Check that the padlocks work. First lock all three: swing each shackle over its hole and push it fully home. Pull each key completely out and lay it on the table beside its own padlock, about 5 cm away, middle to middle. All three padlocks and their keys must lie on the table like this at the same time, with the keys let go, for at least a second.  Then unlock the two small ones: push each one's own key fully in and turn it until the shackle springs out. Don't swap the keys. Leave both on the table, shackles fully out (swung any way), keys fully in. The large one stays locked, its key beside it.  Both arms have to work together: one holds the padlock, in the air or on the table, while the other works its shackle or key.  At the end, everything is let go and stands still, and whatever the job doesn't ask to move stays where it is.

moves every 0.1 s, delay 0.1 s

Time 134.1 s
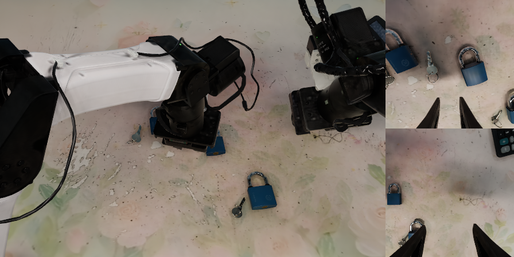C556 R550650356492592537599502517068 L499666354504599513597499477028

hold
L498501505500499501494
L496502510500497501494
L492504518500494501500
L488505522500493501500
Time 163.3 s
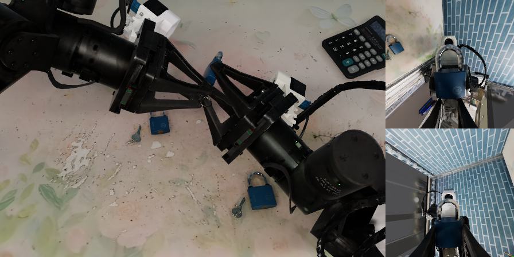C556 R506600338434466567455589501037 L503598331590541487541409499022

R486493472505491500490 L499501527505495501500
R483495470506491501490 L497502531505491500500
R482494472503491500490 L498504530509490501500
R481493475500490498490 L499507530513489503500
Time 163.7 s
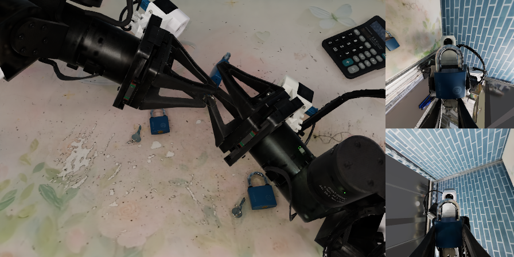C556 R508599337439467572454589502037 L504597330590539481540408500022

R481493477499489499490 L498508531516487501500
R482491479498489502490 L498507532517486499500
R481489480501487502490 L498504533514488500500
R482485481504486502490 L499501534510490503500
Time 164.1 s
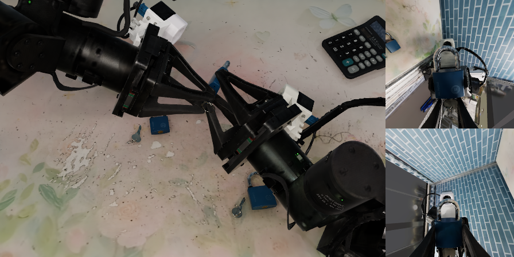C556 R507601336439472574456590498037 L503599329591539484539408496022

R484485484507486501490 L499498531507490503500
R485486486509486501490 L498497528506490503500
R484487485510485501490 L496497525505490503500
R484487484509486502490 L496497524504491503500
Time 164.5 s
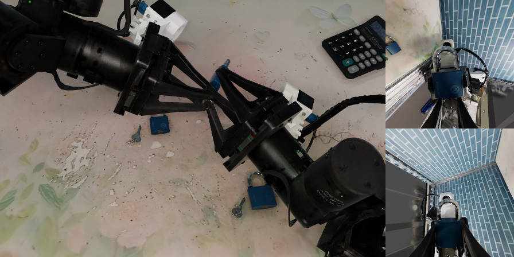C556 R507601337438471573457590498037 L503599330591540486539408496021

R484487482508487502490 L496497522504492503500
R484488481507488501490 L496498521504492502500
R484489481507488501490 L496499521504492502500
R485489482507488501490 L496499522504492502500
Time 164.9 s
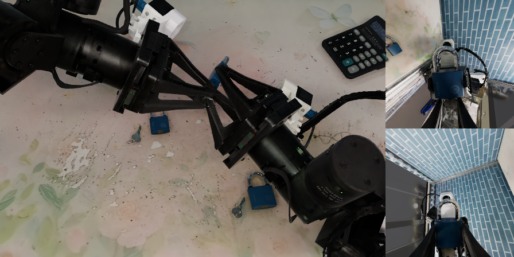C556 R507601337437470572456590499037 L503598330591540487540408496021

R485489482506488501490 L497499522504493502500
R485490482506488501490 L497500521504493502500
R485490482506488501490 L497500521504493502500
R486490487505487494490 L496499517505494509490
R487491490503486489490 L495498513506495514490
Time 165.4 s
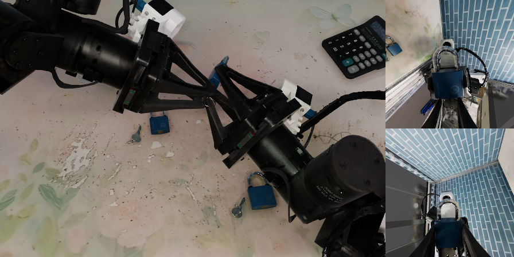C556 R507600337436470571456590499037 L503598330590541487541409496021

R487491491503487488490 L495499512507495514490
R487497491500487483490 L494503509507497518490
R486504493497487477490 L492509507506498523490
R488505495496488474490 L493510507506499527490
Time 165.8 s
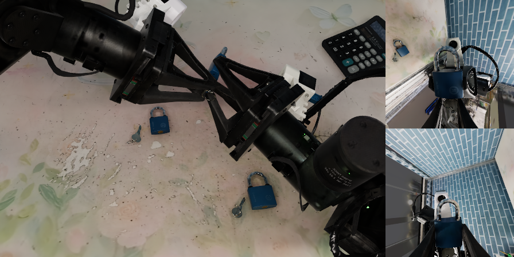C556 R507597338430477567466594497037 L504595331584553491552415490021

R488507495495488471490 L492511504506500529490
R488512495496489477490 L490515501504499523490
R489515495497491484490 L490517498501499516490
R491515496499493492490 L491516496498499508490
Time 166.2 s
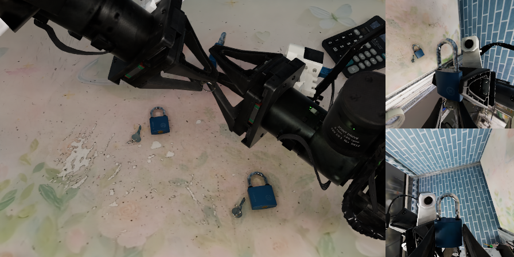C556 R506595339424492564483598492037 L503593331574567496566427484021

R494510499500495498490 L493511497497499502490
R496506500501497500490 L495508498
R496501499502497501490 L497504498
R498497500502499502490 L499499498
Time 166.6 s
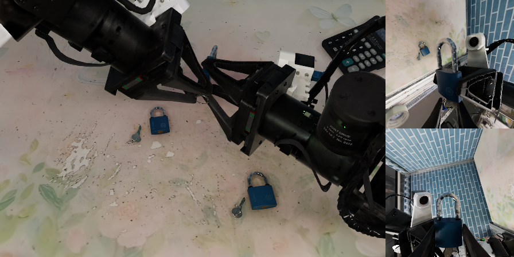C556 R504600338421497561488599489037 L502597331571570496569429486021

R498496500 L499498498
R498496500 L498499498
R498497501 L498499498
R499497501 L499499498
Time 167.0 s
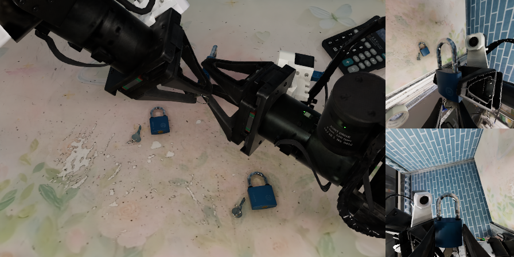C556 R504599338421497561488599489037 L502597331571570496569429486021

R499498500 L499500497
L500501497
L500501497
L500501497
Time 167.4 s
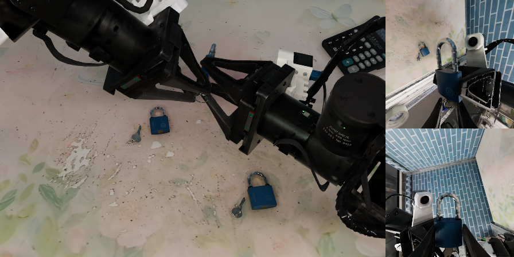C556 R504599338420495560487599490037 L502597331571570497569429486021

L500501497
L500501497
L500501498
L500501498
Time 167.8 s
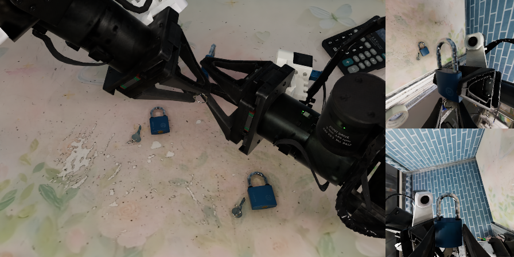C556 R504599338420495560486599490037 L502597331572570496569429486021

L500501498
L500501498
hold
hold
L499501500499500501518
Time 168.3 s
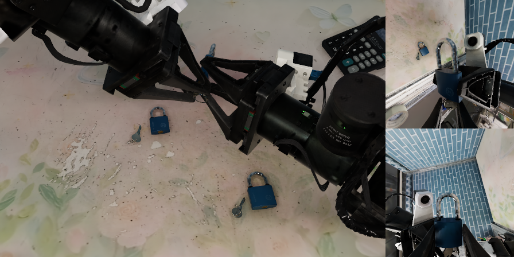C556 R504599338420495560486599490037 L502596331572569496568428486021

L499501500500500501518
L496498501500500501513
R501504503 L494496505
R507510503 L489490505503499501500
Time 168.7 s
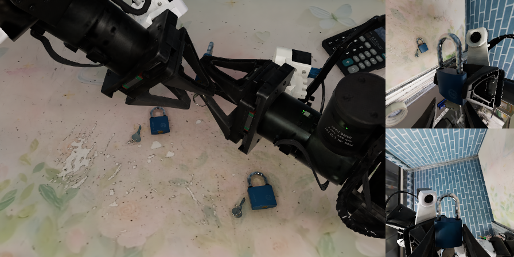C556 R503597338419493559486599492037 L501597329572569492568428488037

R512515502 L484485507504499500500
R516519504498500494490 L475490510505498503500
R517517505499498490490 L467501511506499507500
R513517506500496486490 L464514513506499510500
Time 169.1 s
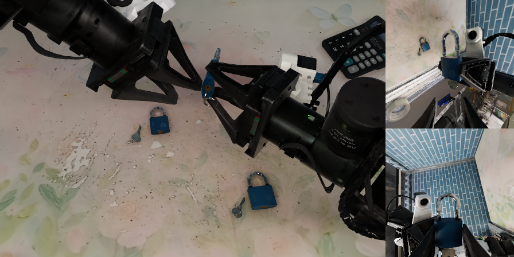C556 R507601340420496560489599492037 L495595330570571492570429488037

R508524505499495482490 L464522516507500512500
R504526505499494481490 L465528517508500513500
R503524506499494480490 L468533520508500515500
R502525508499494480490 L470535523509500516500
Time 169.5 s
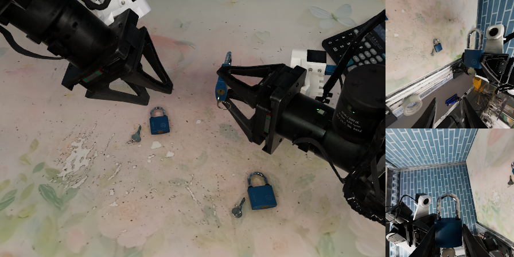C556 R510607342418507557503600492037 L488602334565576493575435487037

R502525507499494480490 L472535525510500516500
R502527507499494480490 L474539528509500516500
R502527507499494480490 L476541531509500516500
R502526508499495480490 L478542534509500516500
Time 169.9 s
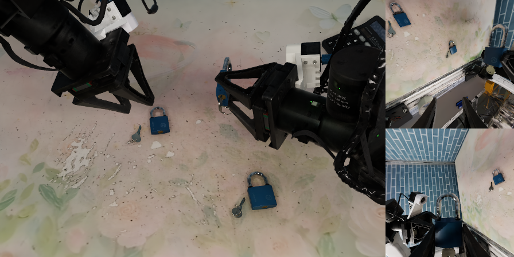C556 R510614345418522553522597493037 L481612338555583495582445485037

R502526508499495480490 L479543535510499517500
R503526508499495480490 L480543535510499517500
R504526508499495480490 L480542535510499517500
R505527507499496480490 L481542537510499517500
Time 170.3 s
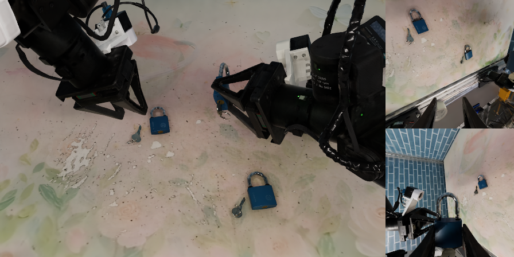C556 R510622349422539549542591495037 L477626345543590497588457482037

R505527507499496480490 L481543537510499517500
R505527507499496480490 L482542536510499517500
R506531510499496477490 L483540534510499516500
R507535512499496474490 L484537534510498515500
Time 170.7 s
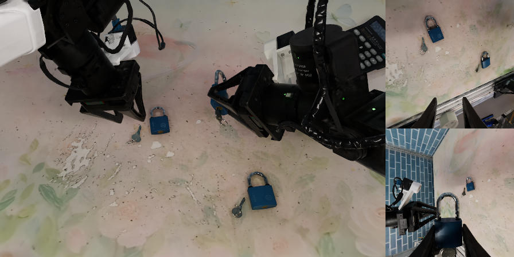C556 R509629351426550545555583499037 L475638350534594500592467480037

R508538513499496471490 L484535532509498515500
R508540511499495470490 L485534531509498515500
R509540510499495469490 L486534529509498515500
R509541508499495469490 L487533527508499515500
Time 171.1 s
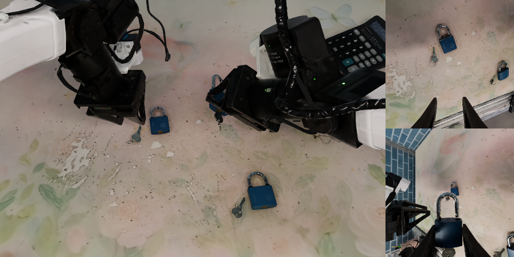C556 R509639357438566543574567503037 L474648356524597503595477479037

R509541506499495469490 L488532526508499515500
R511541506499495468490 L489531525508499514500
R512541506499495468490 L490527521507499513500
R512540506499496468490 L493523517507499512500
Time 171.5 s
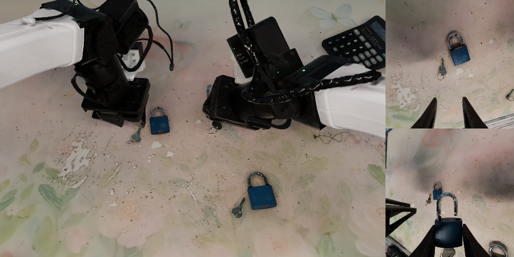C556 R508650361455580540589545509037 L473658361516599506597485479037

R514541504499496468490 L494519515507499511500
R514541502499496467490 L495517513506499511500
R516536499499497470490 L494515512506498510500
R517531497499498472490 L493514512505498510500
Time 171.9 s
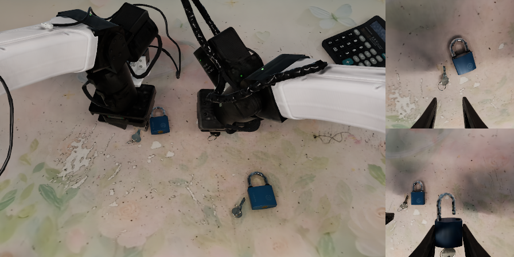C556 R507662365474588539596521516037 L474663363511599508597491477037

R516527493498500480490 L492510511505498509500
R514524492498501485490 L492507509504498508500
R513519491497502489490 L492504508504498507500
R511517489497502491490 L492503508504498506500
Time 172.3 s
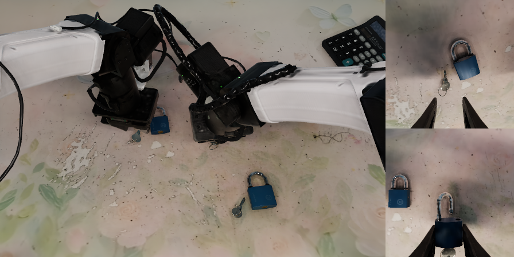C556 R507669365486591540598507520037 L474665364509599509597493477037

R510517487497503492490 L492503508504498506500
R511517486497503493490 L492503508504498507500
R512519485496503493490 L493503506503498506500
R513520485496504492490 L494502505503498505500
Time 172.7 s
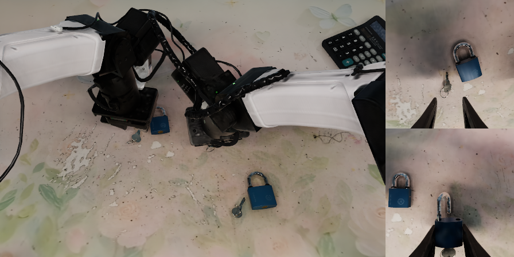C556 R506671364485590540597506521037 L473666365506599511597497478037

R512519486496504492490 L497499504502499503500
R512518485496504493490 L499498503
R513518484496504493490 L500498501
R514516486496505493490 L501498501
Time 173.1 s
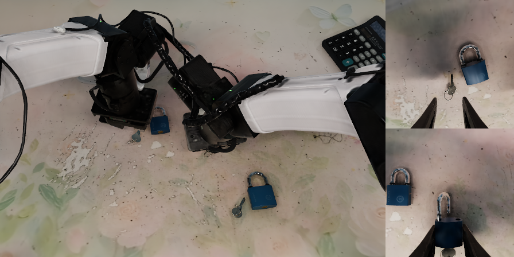C556 R505673363485590541597506522037 L472666366503599513598500479037

R515515487495505492490 L501499501
R516514488495505492490
R517513489495504492490
R516512489496504492490
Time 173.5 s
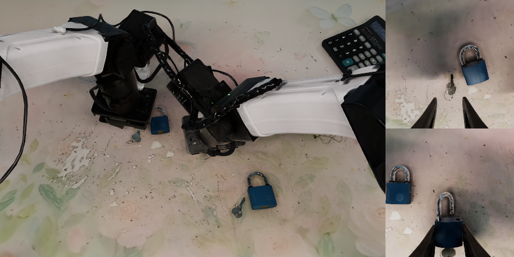C556 R504674362485590541597506521037 L472666366503599513598500479037

R516512489496504492490
R516512489495504492490
R514511489495503493490
R512509491496501495490
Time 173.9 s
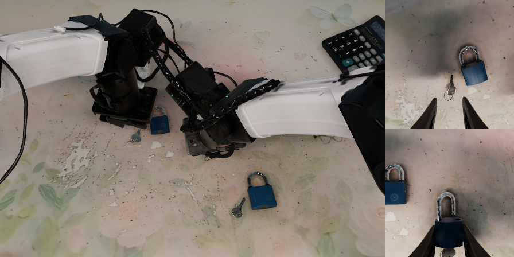C556 R506674362489591541598504519037 L472666366503599513598500479037

R510508492496500495490
R508507493496500496490
R506506494497500498490
R502504497
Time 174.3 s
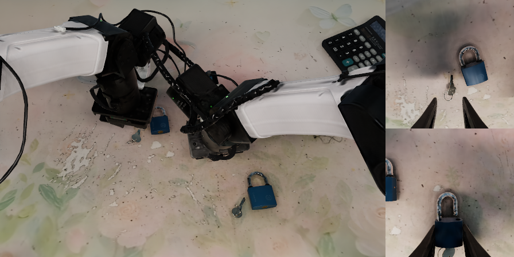C556 R508676360493592539598501517037 L472666366503599513598500479037

R500503499
hold
R497499501
R497498501
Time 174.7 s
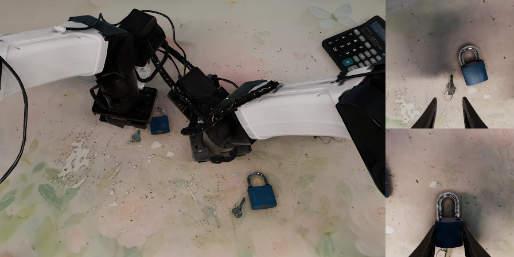C556 R509677359494593537598499517037 L472666366503599513598500479037

R497498501
R497498501
R497498501
R498498501500499501532 L500500500500500500489
R497498501500499501532 L500499500500500500489
R497496501500499501528 L500499500500500500494
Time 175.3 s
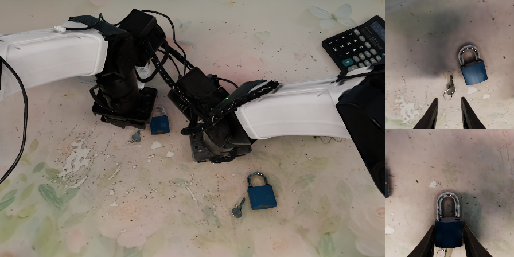C556 R509677359494593537599499517067 L472666366503599513598500479028

R498495501
R498485501
R498475501
R499465503
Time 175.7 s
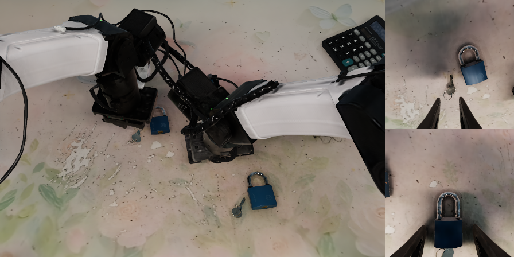C556 R509677359494593537598499517067 L472666366503599513598500479028

R498456506
R501445513503500504500
R504439517504499504500
R506448516504499503500
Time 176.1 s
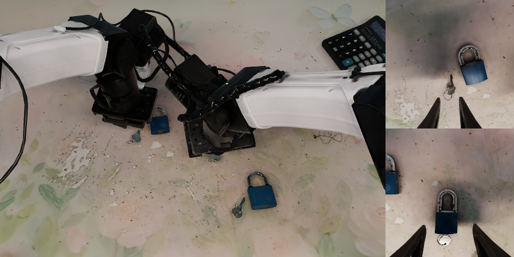C556 R509669359495594535598499517067 L472666366503599513598500479028

R510453518503499502500 L501503502502500505500
R511459516 L501505503502501510500
R512460517502498502500 L501506504503501513500
R508464514503498503500 L498506502503500512500
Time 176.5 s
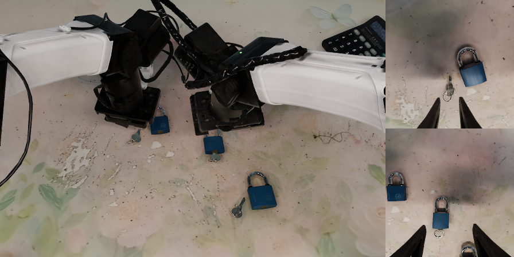C556 R513659365495594535599499516067 L474667367499599514597504477028

R507471514503498503500 L494507502504500515500
R506477514503498503500 L492507502504500517500
R505480515504498503500 L493507503504500518500
R502480513504498503500 L493508501503499513500
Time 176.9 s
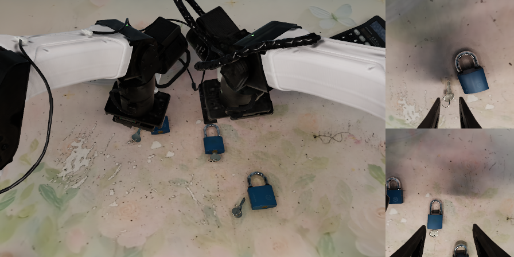C556 R516658367495594534599499517067 L475669367489598517596515476028

R498481509505498503500 L491508501502499509500
R496481508505498504500 L491507501502498506500
R496481508505499504500 L492508501502499505500
R496481508505499504500 L493510500502499504500
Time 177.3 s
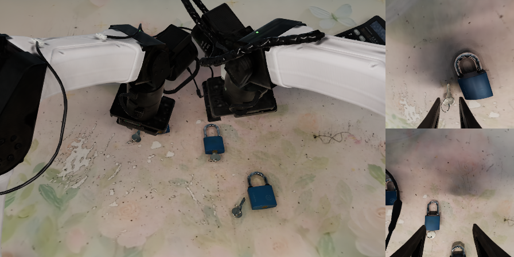C556 R517658367495594533599499517067 L475671368483597518595521476028

R496481508505499504500 L493511500501499504500
R496481508505499504500 L493512499501499504500
R496483508504500503500 L493511499501499504500
R497488506503500502500 L493508498501499504500
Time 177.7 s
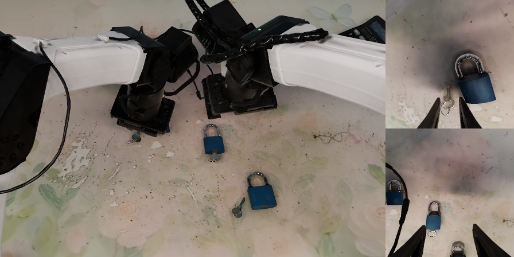C556 R517654369493593536598501518067 L475673368482597518595522476028

R499495503 L493507498501499504500
L493507498501499504500
R501502499 L493507498500499504500
R501502499 L494505498500500503500
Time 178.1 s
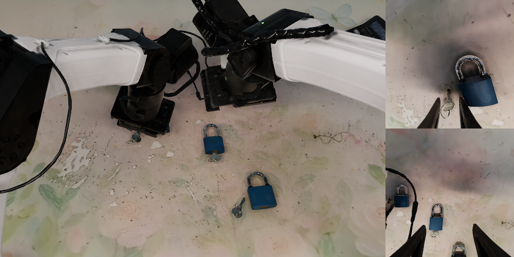C556 R516652370492592537598501518067 L474673368482597519595523477028

R501502499 L496503498
R501502499 L498501499
R501502499 L498500499
R501502499 L498500499
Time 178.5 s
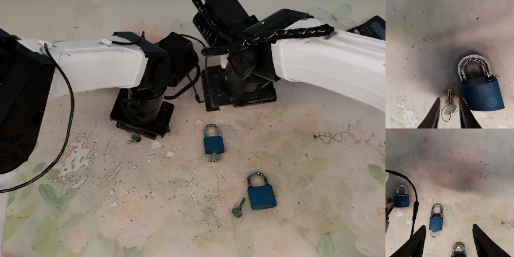C556 R516652370492592537598501518067 L474674368480596519594524477028

R501502499 L498500498
R501502499 L498500498
R501502499 L498500499
R501502499 L498500499
R501502499 L498500499
R501502499 L498500499
R501502499 L499500499
R501502499
R501502499 L499500499
R501502499 L498500499
R501502499
R501502499
R501502499
R501502499
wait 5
L499501499500500500495
L499502499500500500495
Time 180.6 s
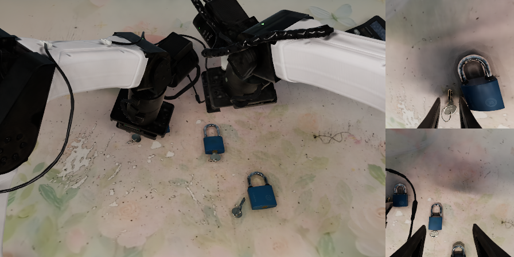C556 R516653369492593537598501518067 L474674368480596519594524477027

L499503499500500500494
L499503498499500500494
L498503498499500500494
L497504498499499500494
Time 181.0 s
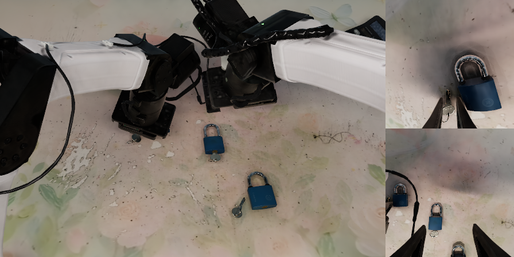C556 R516653369492593537598501518067 L474674368480596520594524477019

L497503498499499501494
L497503498498499501494
L497503498498499501495
L497502498498500501495
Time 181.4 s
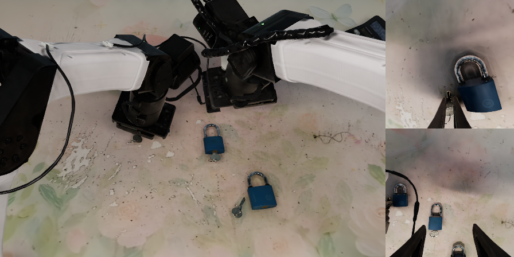C556 R516653369492593537598501518068 L474675368480596521594524477010

L497502498498500501495
L497502498498500501495
L498502498498500501495
L498502498498500500507
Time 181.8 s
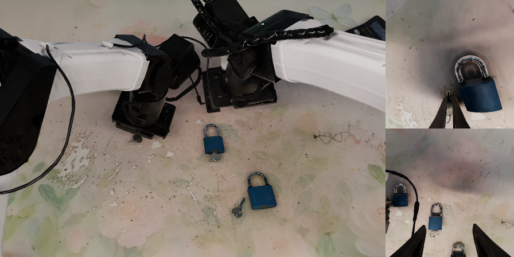C556 R516653369492593537598501518067 L474675368480596521594525477009

L498502498
L498502498
L499499498499500500504
L499497498
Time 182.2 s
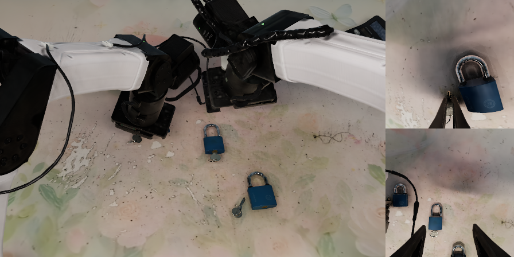C556 R516653369492593537598501518068 L474675368480596521594525477009

L499492498
L499488498
L501478499
L503467502
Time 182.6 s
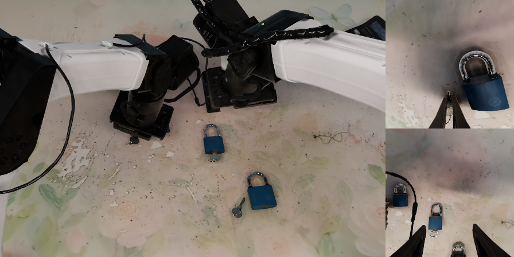C556 R516653369492593537598501518068 L472675366477596518593527476009

L502460502501500492500
L499457502502499486500
L497450494501499479500
L499444488501499474500
